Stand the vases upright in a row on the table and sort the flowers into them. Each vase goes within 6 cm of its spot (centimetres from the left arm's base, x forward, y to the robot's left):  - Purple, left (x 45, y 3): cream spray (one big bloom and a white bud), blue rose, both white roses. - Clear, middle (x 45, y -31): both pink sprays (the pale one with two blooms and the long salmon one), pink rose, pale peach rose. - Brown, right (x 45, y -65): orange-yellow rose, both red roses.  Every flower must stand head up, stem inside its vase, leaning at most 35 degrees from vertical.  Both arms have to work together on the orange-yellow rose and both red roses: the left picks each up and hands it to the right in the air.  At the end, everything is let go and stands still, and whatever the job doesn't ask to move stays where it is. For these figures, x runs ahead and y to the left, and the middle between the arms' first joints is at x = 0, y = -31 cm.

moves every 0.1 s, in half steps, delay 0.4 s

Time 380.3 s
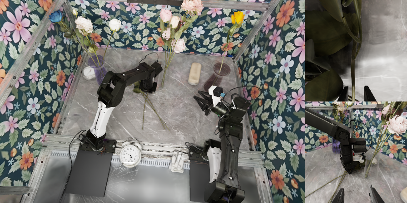C562 R556669349426510566567501575034 L497734387501600503597500478022

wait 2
L500500500500500500478
L500500500498500500478
L500500500498500500492
hold
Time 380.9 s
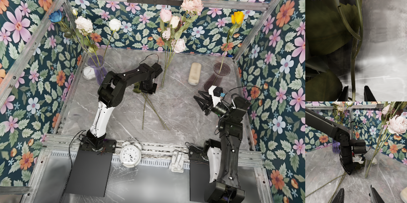C562 R556669349426510566567501575034 L497735387501600503597500478022

hold
hold
L500488500
L500476500
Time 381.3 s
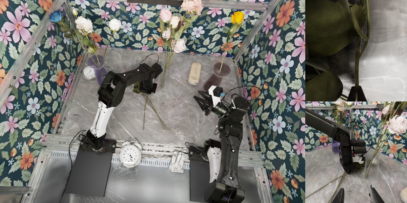C562 R556669349426510566567501575034 L497735387501600503597500478004

L500444498502500500497
L500414500506500498497
L502376502516500495497
L500344502527500492497
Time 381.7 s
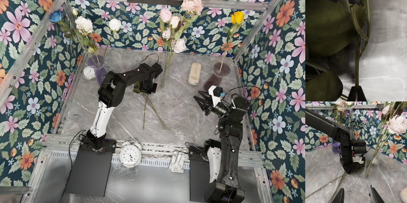C562 R556669349426510566567501575034 L497734387500600502597500478004

L500318502537500489497
L502352504533500490497
L500358506533498490497
L496392504527496492497
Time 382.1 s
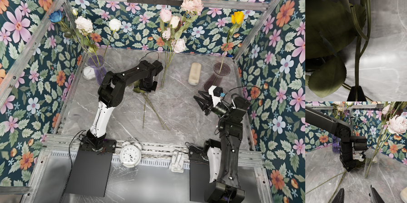C562 R556669349426510566567501575034 L497726387499600504597501477004

L496402502524496492497
L498416502522496492497
L500430506517496491497
L500446504516496493497
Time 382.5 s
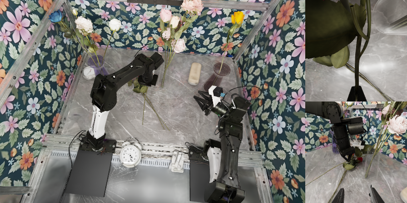C562 R556669349426510566567501575034 L497708387503599517597501476004

L502452504514496493497
L502452504513496491497
L504452504513498491497
L502456506511498491497
